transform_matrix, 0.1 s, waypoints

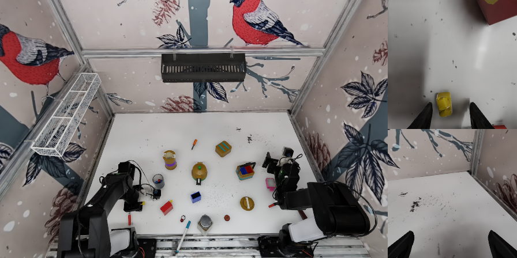R 354 -353 98, 94 -25 -25, -26 -96 -1, 91. L 167 291 20, 0 -13 -99, -99 -12 2, 45. Camera -119 49 883, 64 0 -77, -1 -100 -1
right matrix: 0.235 -0.264 0.936 0.354 -0.078 -0.964 -0.252 -0.353 0.969 -0.013 -0.247 0.098; gripper: 0.091
left matrix: 0.119 -0.993 -0.001 0.167 -0.984 -0.118 -0.131 0.291 0.130 0.017 -0.991 0.020; gripper: 0.045

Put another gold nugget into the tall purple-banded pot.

right matrix: 0.234 -0.264 0.936 0.355 -0.078 -0.965 -0.252 -0.353 0.969 -0.014 -0.246 0.098
left matrix: 0.125 -0.992 0.021 0.173 -0.983 -0.126 -0.137 0.289 0.138 -0.004 -0.990 0.017
